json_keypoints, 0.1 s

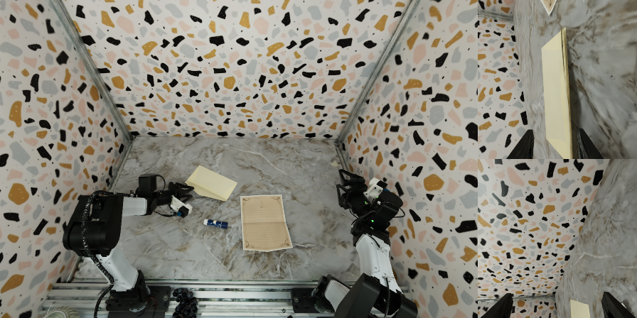R 343 -386 227, 96 21 -18, -14 -20 -97, 79. L 378 184 59, 45 -78 -43, -40 25 -88, 39. Camera -85 -14 871, 63 -1 -78, 1 -100 1
{"right": {"points": [227.8, -411.1, 248.6, 349.9, -375.8, 275.4, 336.3, -395.4, 179.0]}, "left": {"points": [323.2, 277.6, 111.1, 366.1, 191.5, 33.7, 389.4, 176.6, 85.3]}}

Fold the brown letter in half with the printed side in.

{"right": {"points": [227.9, -411.2, 248.8, 350.0, -375.7, 275.8, 336.4, -395.4, 179.1]}, "left": {"points": [283.8, 258.7, 143.5, 316.3, 166.7, 67.5, 341.2, 151.8, 119.9]}}
